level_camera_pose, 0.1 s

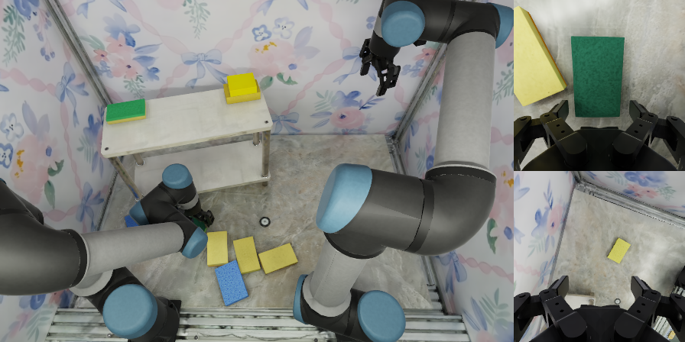R 309 584 699, 0 100 1, 29 0 -96, 85. L -236 998 479, 0 100 -1, -95 0 31, 85. Camera 1034, -2 82 57, 100 2 0
R577646425500600501529500404085 L441750370500600499405500531085

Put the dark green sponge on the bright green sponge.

L441751369500600500405500531085
